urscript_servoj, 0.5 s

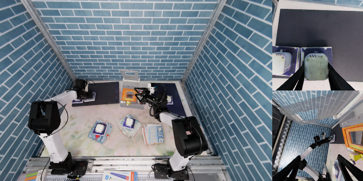R joints 13 101 49 58 -47 82, 417 -83 245, 49 87 7, 22 -4 -97, 93. L joints 2 117 84 -24 -5 -8, 506 335 67, 53 10 -84, 19 -98 0, 52. Camera -30 -91 800, 64 1 -77, 3 -100 1
servoj([0.2259, 1.7616, 0.8570, 1.0095, -0.8253, 1.4271]) # right
rq_move(2) # right
servoj([0.0329, 2.0479, 1.4600, -0.4209, -0.0854, -0.1363]) # left
rq_move(113) # left

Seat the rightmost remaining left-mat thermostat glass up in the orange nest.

rq_move(0) # right
servoj([0.0494, 1.7948, 1.3750, -0.4814, 0.1870, -0.2411]) # left
rq_move(225) # left
